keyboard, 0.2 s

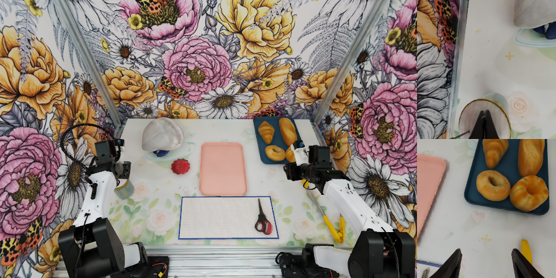R 346 746 472, -11 75 66, 99 0 17, 59. L -373 731 458, -25 80 54, 96 26 7, 2. Camera 886, -1 76 65, 100 1 0

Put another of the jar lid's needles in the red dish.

L> d1 r8 w4 x2
